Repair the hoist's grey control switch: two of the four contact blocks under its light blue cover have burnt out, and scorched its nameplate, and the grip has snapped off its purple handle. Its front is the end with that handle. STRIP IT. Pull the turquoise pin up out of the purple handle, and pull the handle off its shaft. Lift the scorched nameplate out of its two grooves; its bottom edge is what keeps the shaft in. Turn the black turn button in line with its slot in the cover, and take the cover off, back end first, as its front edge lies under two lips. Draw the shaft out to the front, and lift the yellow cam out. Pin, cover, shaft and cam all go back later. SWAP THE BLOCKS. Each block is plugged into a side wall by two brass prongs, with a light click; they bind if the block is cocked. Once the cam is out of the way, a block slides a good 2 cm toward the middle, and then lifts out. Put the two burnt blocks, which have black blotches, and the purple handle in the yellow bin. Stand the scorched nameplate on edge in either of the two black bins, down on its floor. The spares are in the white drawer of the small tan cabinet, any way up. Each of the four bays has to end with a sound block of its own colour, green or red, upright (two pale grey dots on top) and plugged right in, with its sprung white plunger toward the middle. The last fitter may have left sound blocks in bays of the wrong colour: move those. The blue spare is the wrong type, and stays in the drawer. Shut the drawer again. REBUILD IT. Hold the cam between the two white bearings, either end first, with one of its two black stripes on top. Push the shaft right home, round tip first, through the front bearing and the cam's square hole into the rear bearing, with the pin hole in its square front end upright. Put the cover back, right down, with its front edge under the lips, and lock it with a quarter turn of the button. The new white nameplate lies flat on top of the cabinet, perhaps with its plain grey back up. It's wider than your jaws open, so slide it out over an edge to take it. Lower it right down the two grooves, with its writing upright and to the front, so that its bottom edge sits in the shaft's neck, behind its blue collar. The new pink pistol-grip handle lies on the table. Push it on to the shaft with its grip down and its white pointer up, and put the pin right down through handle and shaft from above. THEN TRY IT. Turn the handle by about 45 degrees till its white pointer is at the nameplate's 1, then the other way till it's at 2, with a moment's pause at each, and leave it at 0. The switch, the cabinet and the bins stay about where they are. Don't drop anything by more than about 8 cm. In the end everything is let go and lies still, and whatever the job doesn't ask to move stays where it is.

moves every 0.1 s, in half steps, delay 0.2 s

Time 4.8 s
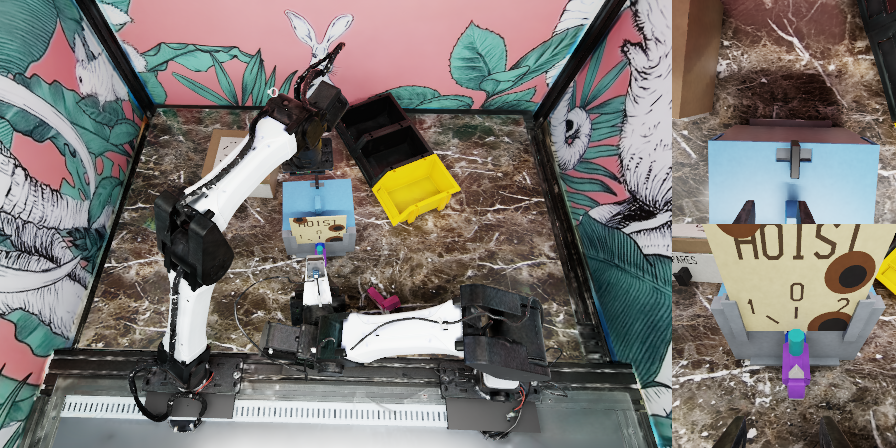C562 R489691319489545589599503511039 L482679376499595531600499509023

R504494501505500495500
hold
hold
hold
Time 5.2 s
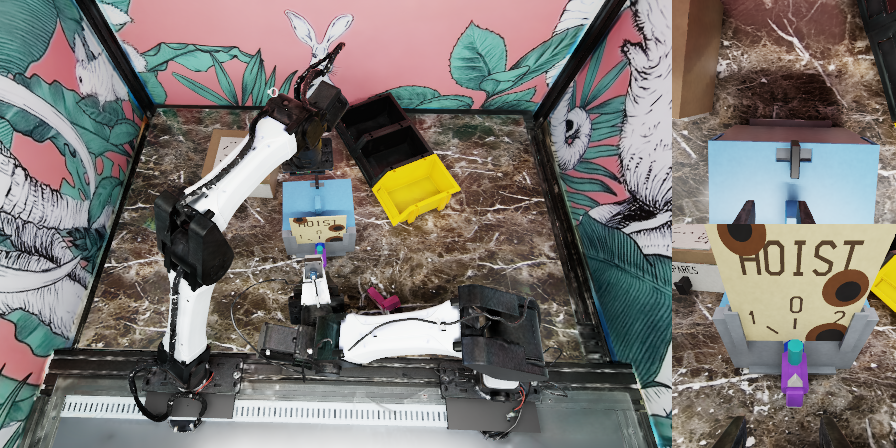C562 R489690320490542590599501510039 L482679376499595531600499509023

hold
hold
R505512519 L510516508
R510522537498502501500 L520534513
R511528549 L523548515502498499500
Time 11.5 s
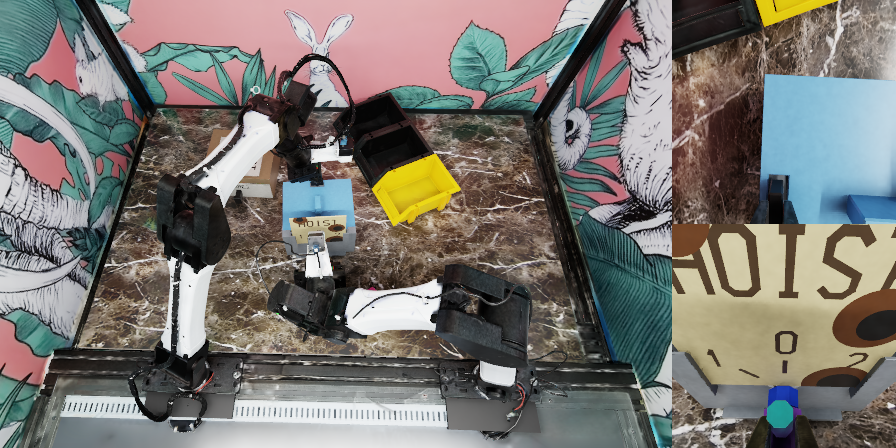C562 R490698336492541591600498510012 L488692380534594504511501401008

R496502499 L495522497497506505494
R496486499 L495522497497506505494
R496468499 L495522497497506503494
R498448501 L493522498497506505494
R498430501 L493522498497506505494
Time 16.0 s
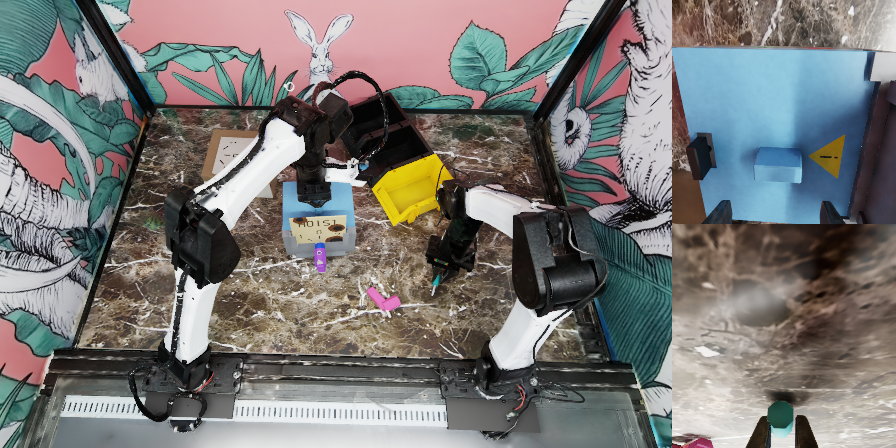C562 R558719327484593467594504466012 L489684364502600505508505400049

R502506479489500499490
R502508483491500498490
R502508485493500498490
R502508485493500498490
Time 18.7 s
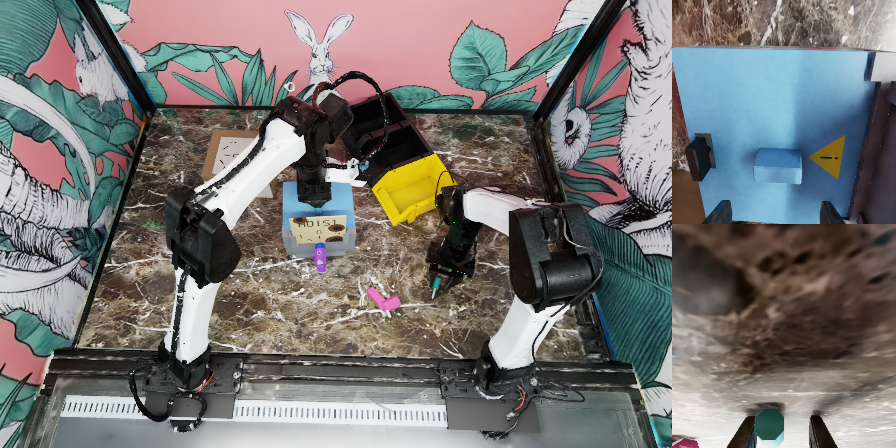C562 R558721323484591461594502465027 L489684364502600505508505400049

hold
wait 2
R504472515 L501516504497500505500
R509446526502498499500 L502530506493500506500
R510438530 L502534508492500508500
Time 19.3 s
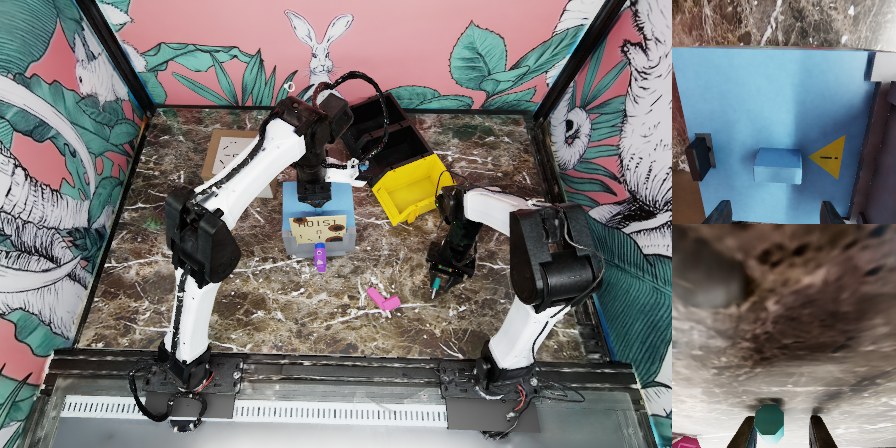C562 R558720323484591461594501465027 L489684364502600505508504400049

R507432517510496497500 L502526506495500505500
R502430499514494496500 L500512506
R479442477526490495505 L499506504
R461458469536490494505 L497514503
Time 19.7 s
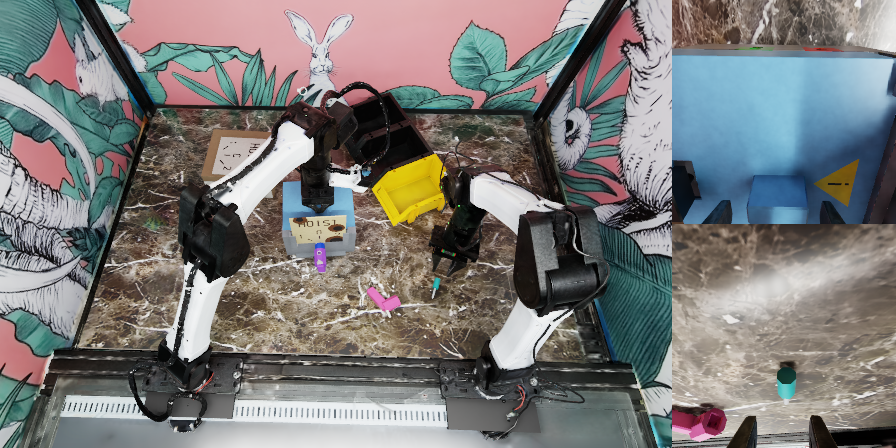C562 R559711329484593467594503465027 L489691365499600500508500400049

R443480458540490493500 L497516503
R439500461542494493500 L499514504
R437510476545498492500 L499504504506500498500
R435512489550500495500 L497498505506500498500
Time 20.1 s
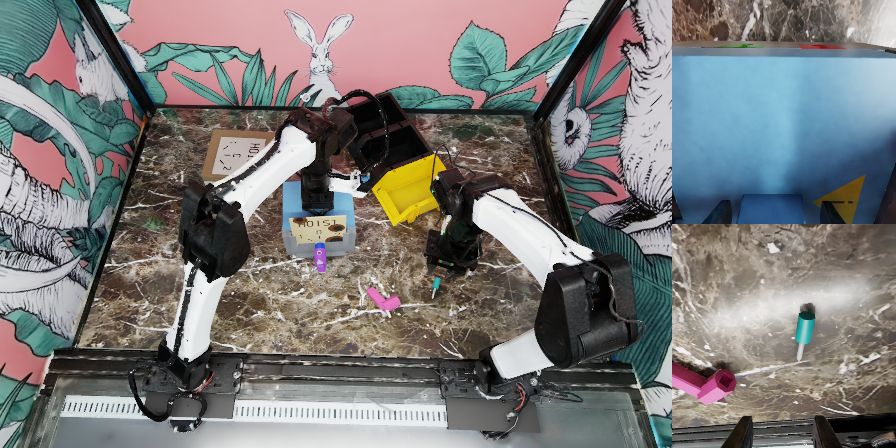C562 R552701322489598483596507474032 L489696364497600497508498400049

R431512498553502496505 L497496505
R428510503555504495505 L497496505
R424508508557506497500 L497496505
R422508511560506498500 L497496505
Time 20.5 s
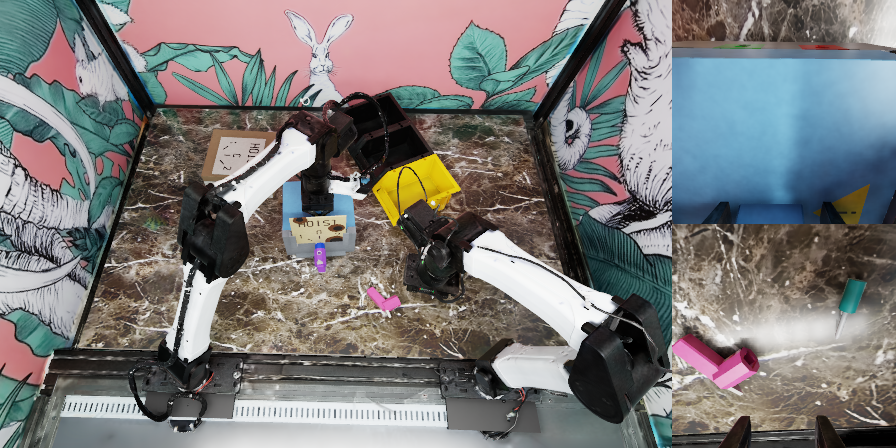C562 R540700314493600506599508485036 L489697364497600498508498400049

R421506515560508500500 L497496505
R420504520561508502500 L497496505
R418504525561508502500 L499496504504500499460
R416506527563506502500 L499494504504500499460
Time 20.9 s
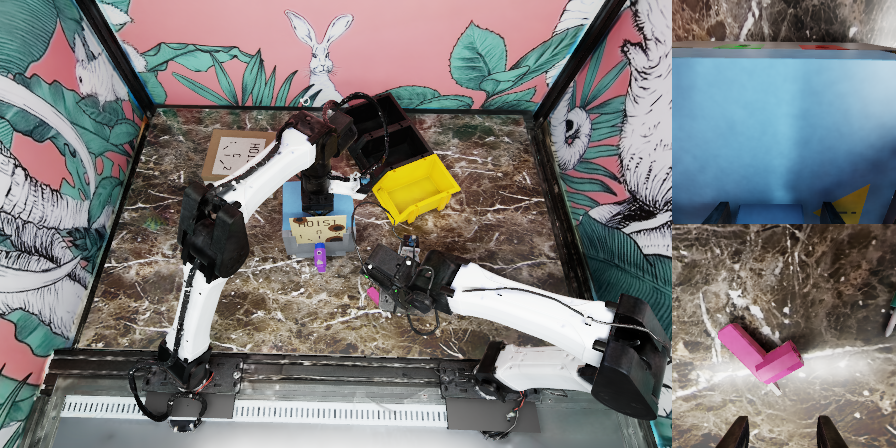C562 R530700310495596527599507492036 L489697364497600498508498400049

R413500530563504504505 L498492501502500499468
R406490534566504507505 L498492501502500499468
R399482540565502511500 L498492501502500499468
R396478543565500511500 L498492501
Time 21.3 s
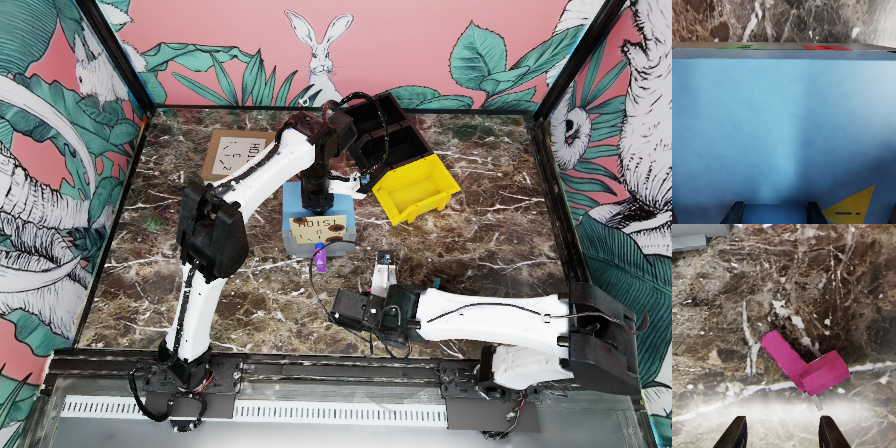C562 R520703309499587549600503498039 L489697364497600499508499400034

R401480546565498509500 L498484499515500500490
R403480547567496509500 L498478499525498501490
R407482552567496509505 L499472496536498503490
R411480555564494507505 L500470500538498504490
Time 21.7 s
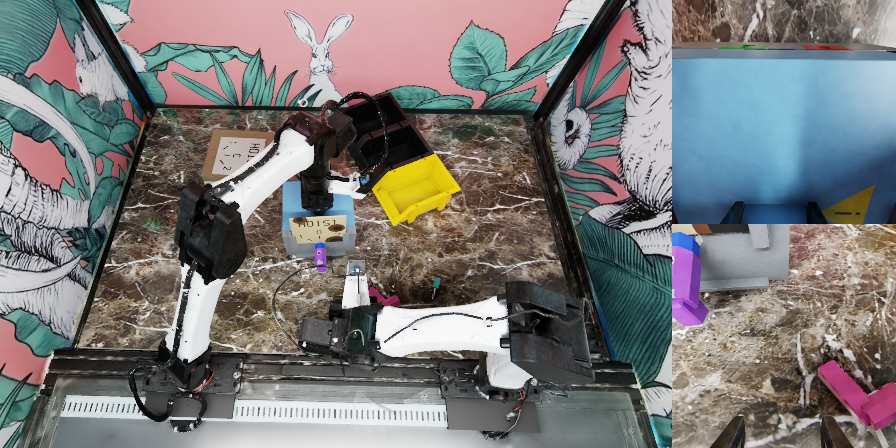C562 R507703312498572570600501502040 L488696364498600501508502400034

R432478546552496509500 L501476502530498502490
R442478547548494508500 L501474502526498503490
R453480548543496507500 L500474500523498502490
R459488548543496505500 L499472498523498502490
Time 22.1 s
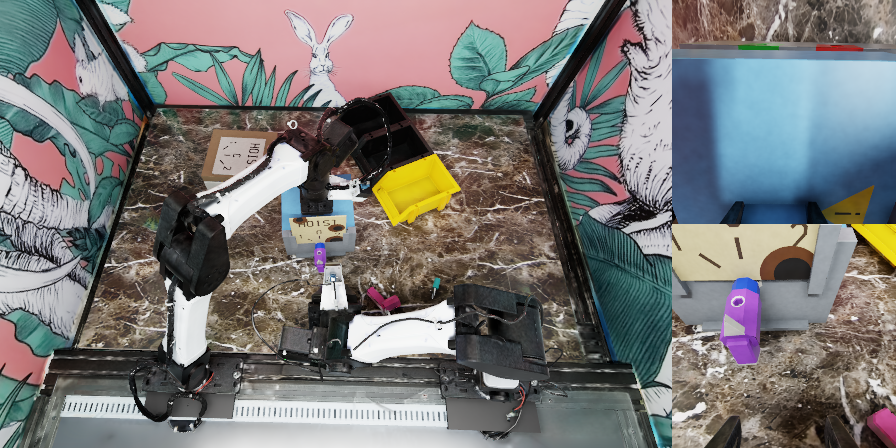C562 R497703318495554584600500506045 L488694364497598518507518402034

R472498541538498502500 L499472498521498502490
R486500531527500501500 L499476498515498502490
R491496521519502503500 L499478498511498501490
R494494516516504504500 L498478507508498500490
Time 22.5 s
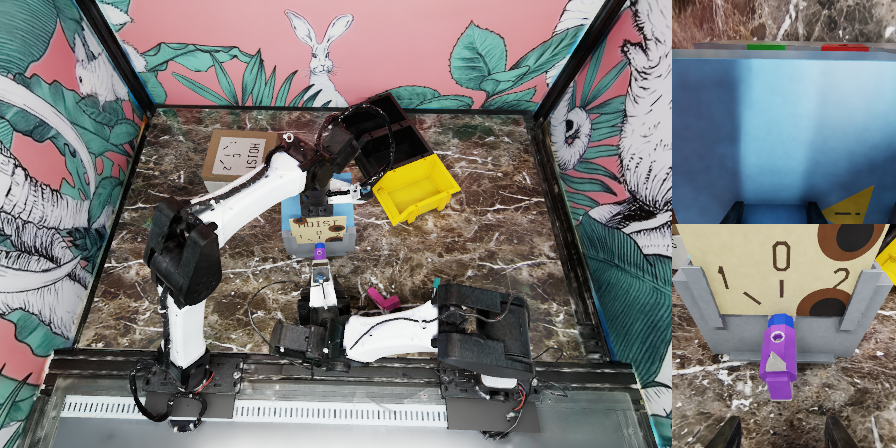C562 R491702323490542590599499511045 L488693363496596526507526404034

R499498513513504503500 L497480511506498500490
R503500512513506503500 L498480517
R503502512511506503500 L499480521
R505504509509504504500 L501480525504498499490
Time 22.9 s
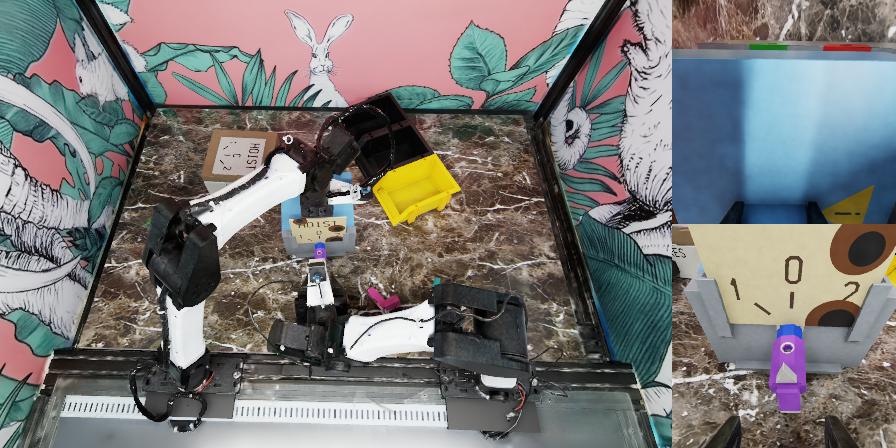C562 R490701324489538592599499512045 L488692363496596527507527404034

R502502506505504503500 L500480531
L500482531
R496496501 L502482522
R494496500 L502482516
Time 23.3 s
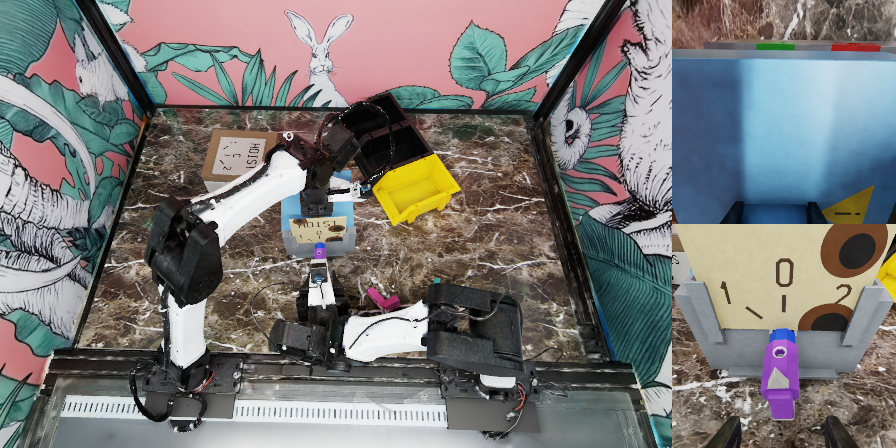C562 R491702325491535593599498510045 L488692365496596527506527404034

R494496500 L502482514
R494496500 L502482514
R494496500 L502482514
R494496500 L501486512
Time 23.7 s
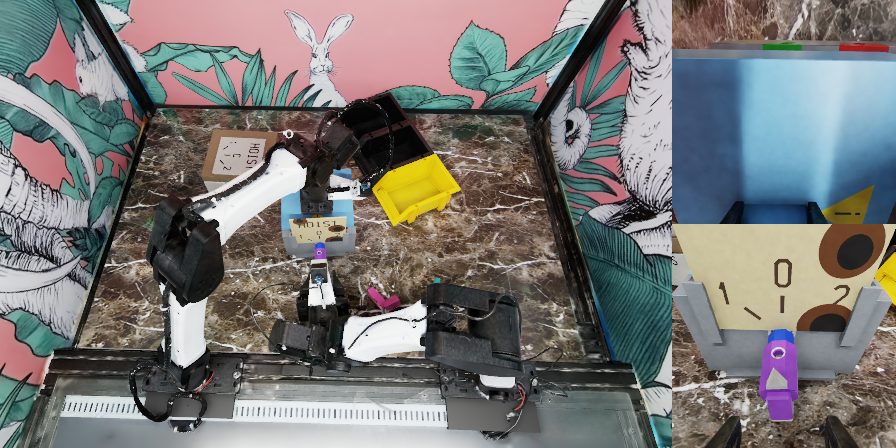C562 R491702325491534594600498510045 L488692366496596527506527404034

L502490508
L501496504
hold
R502504499
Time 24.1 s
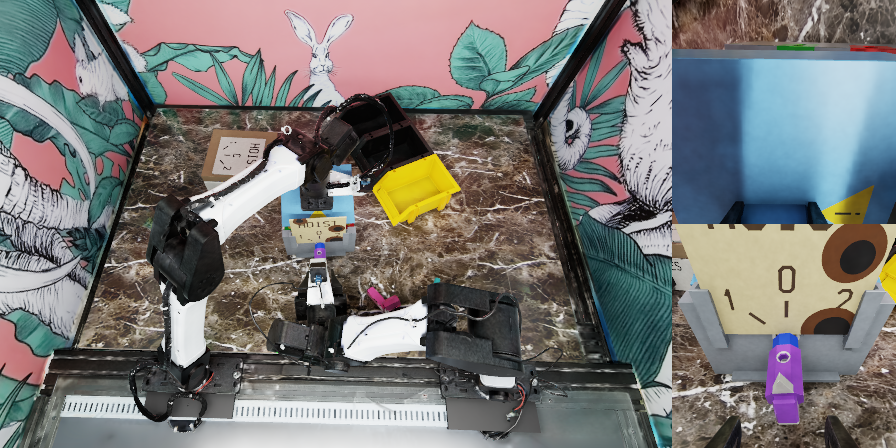C562 R490701325491534594600501509045 L488690367497596528507528404034

R502504499
R502504499
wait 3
R498506517500498500500 L503476503496500499490
R495512535502498501500 L504450505494500500490
R496514538 L491426505491498498490
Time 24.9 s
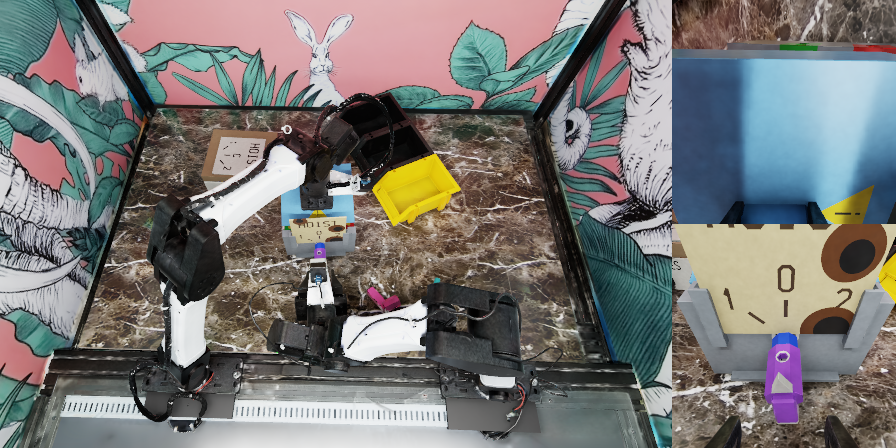C562 R490701325491534594600500509045 L488690368496596528507529404034

R496518530 L474420495487498499490
R492514517498494501500 L462438483482498503490
R491512513497494503500 L440462477480498503490
R494514514497494503500 L424484471479500506490
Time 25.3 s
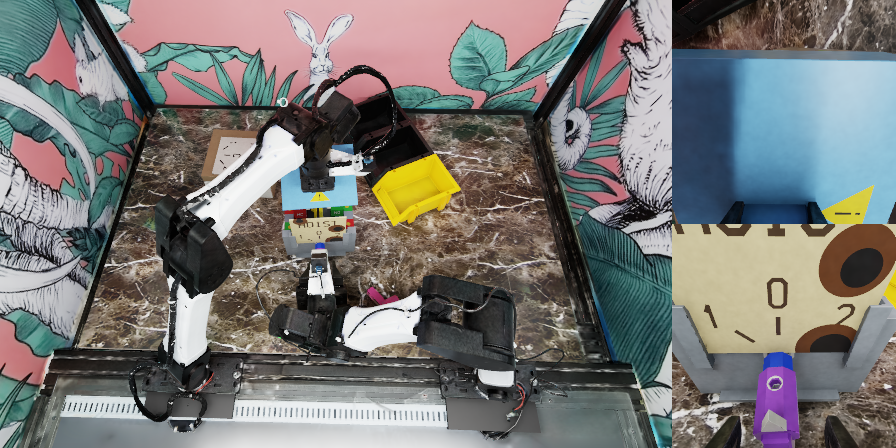C562 R490702331493532594600500507045 L488674372498595530511530405034

R496516516 L409490471478500504490
R496516509 L432484473486502502490
R498514507 L433474468491504498490
R497514505498496501500 L432470463495504495490
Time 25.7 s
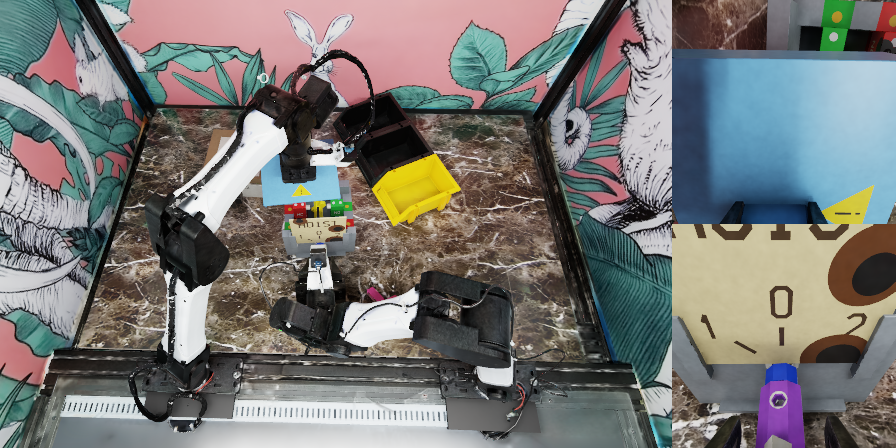C562 R490703334493532594600500507045 L477674372494597522514522404034

R500516506 L419474460495504495490
R501514504 L436476472496504495490
R499510502 L439484473496504495490
R498506501 L440492469496504495490
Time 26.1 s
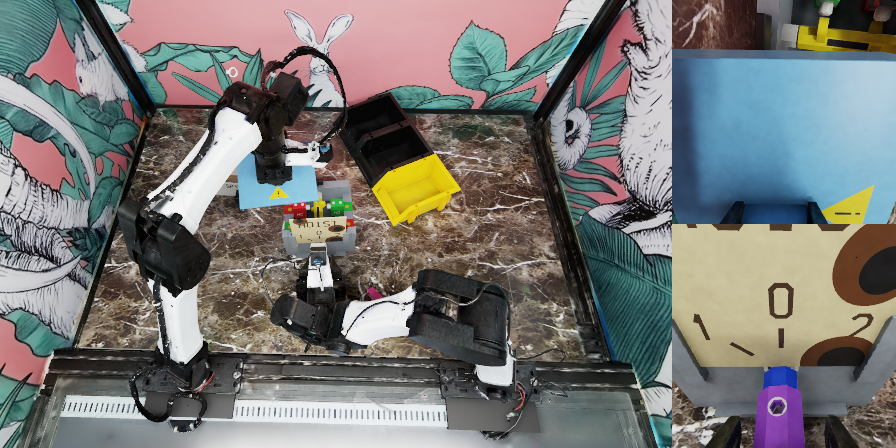C562 R490704335493532594600499507045 L465672369493598518517519403034

R499508498 L427500460494504493490
R499508498 L444492470498504492490
R499508498 L445490472500504494490
R499506498 L448498469500504492490
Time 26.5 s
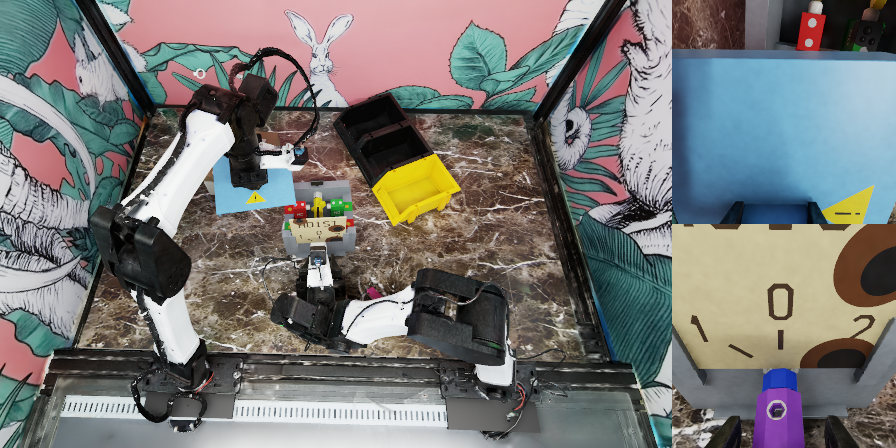C562 R490704335493532595600499507045 L453673366492599514520515403034

L435508460496504493490
L450504468496504495490
L452504468498504494490
L451510464498506492490
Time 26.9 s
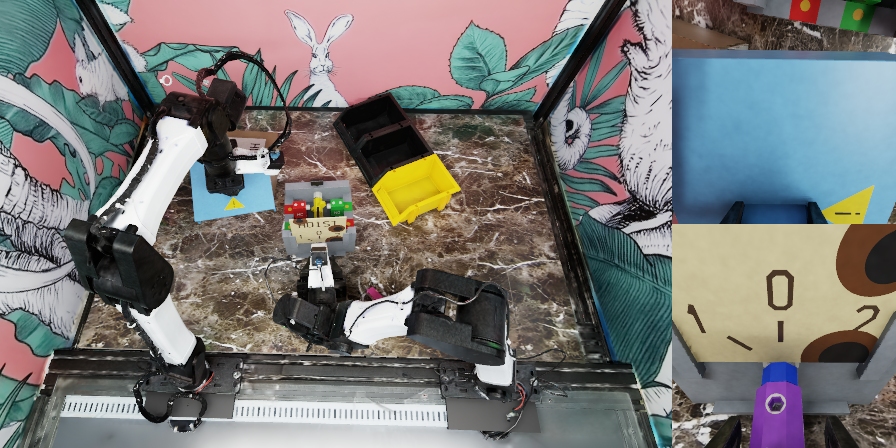C562 R490705335492533594600500509045 L442674362492599512523513404034

L439518452496506493490
L452508461498504494490
R500498500500500500460 L457510464500506494490
R500498500500500500460 L458518462500506492490
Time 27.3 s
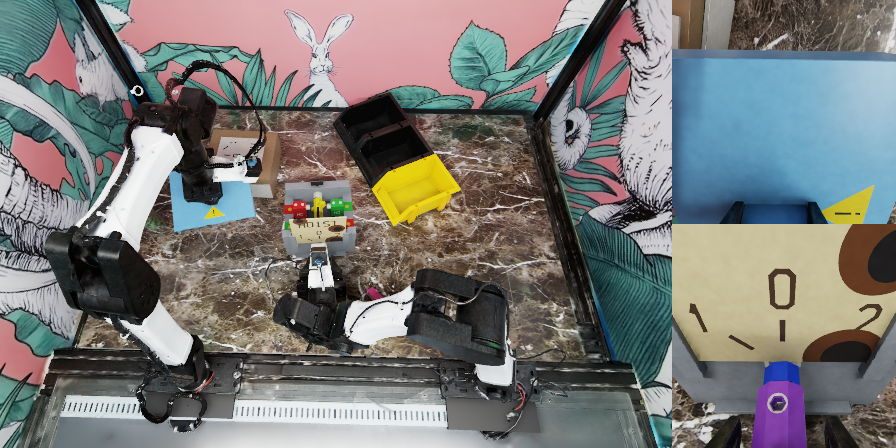C562 R490705335491533594600500509045 L431677358493599509526511404034

R500498500500500500476 L445528451496504493490
R500498500500500500476 L458520460498504494490
R500498500500500500476 L462520461498506494490
L464526458500506494490
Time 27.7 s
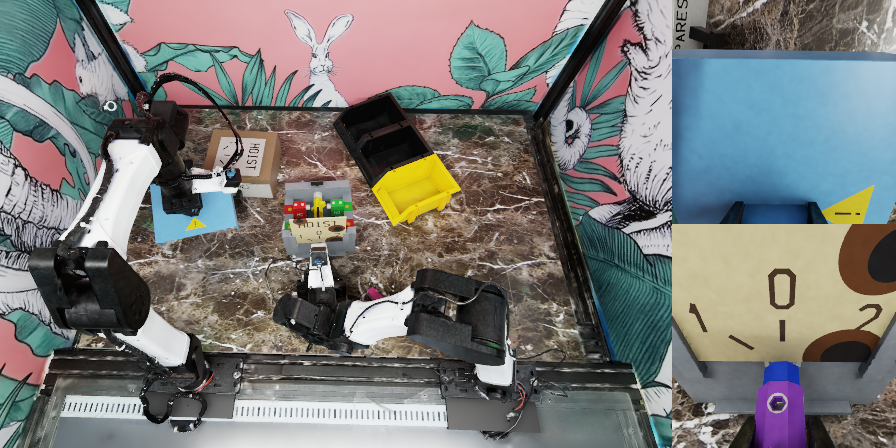C562 R490705335491533594600500509026 L422680352493600507529508405034

L453534449498504492490
L464526458498504494490
L469526461498506492490
L470534458498508492490
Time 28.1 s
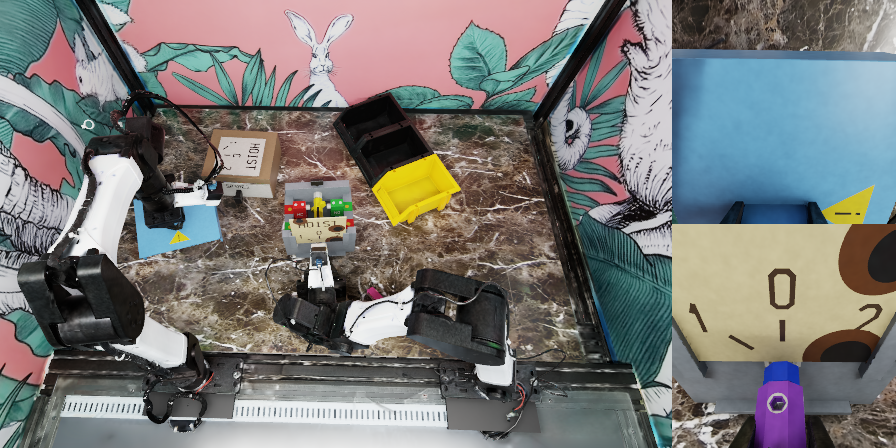C562 R490705335491533594600500509026 L413685346493600504531506405034

L460544445496506493490
L473534454498506494490
L476534459500506494490
L476540459500506494490
